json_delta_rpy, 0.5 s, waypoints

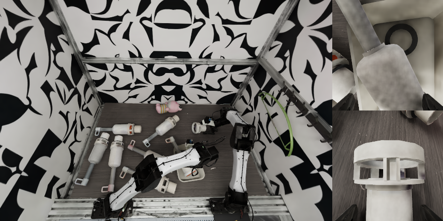R 480 -264 32, 7 75 -66, 98 8 19, 76. L 206 -90 91, 29 15 -94, 2 -99 -15, 82. Camera -91 66 900, 65 -5 -76, -3 -100 4

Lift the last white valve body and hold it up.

{"right": {"position": {"x": -0.2, "y": 4.2, "z": -1.1}, "rotation": {"roll": 0.0, "pitch": 0.3, "yaw": 0.3}}, "left": {"position": {"x": 13.6, "y": -0.9, "z": 38.7}, "rotation": {"roll": -2.8, "pitch": 1.9, "yaw": -26.3}}}
